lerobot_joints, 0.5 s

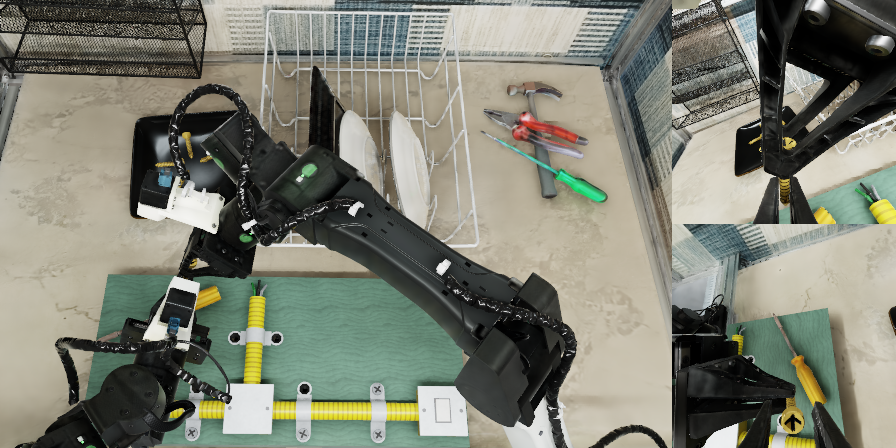R joints 49 123 119 -54 -35 -20, 278 150 205, -16 70 -69, 95 -8 -29, 30. L joints -51 48 8 30 -41 12, 256 165 175, 98 -17 -14, -20 -93 -31, 7. Camera 14 -6 881, 42 -3 -91, -3 -100 2
{"right_j1.pos": 48.8, "right_j2.pos": 122.7, "right_j3.pos": 118.7, "right_j4.pos": -54.1, "right_j5.pos": -35.0, "right_j6.pos": -20.2, "right_grip.pos": 32, "left_j1.pos": -51.5, "left_j2.pos": 48.3, "left_j3.pos": 8.4, "left_j4.pos": 30.5, "left_j5.pos": -41.2, "left_j6.pos": 12.0, "left_grip.pos": 7}

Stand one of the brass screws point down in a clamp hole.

{"right_j1.pos": 48.8, "right_j2.pos": 122.7, "right_j3.pos": 118.6, "right_j4.pos": -54.3, "right_j5.pos": -35.0, "right_j6.pos": -20.1, "right_grip.pos": 0, "left_j1.pos": -51.5, "left_j2.pos": 48.3, "left_j3.pos": 8.4, "left_j4.pos": 30.4, "left_j5.pos": -41.2, "left_j6.pos": 11.9, "left_grip.pos": 0}
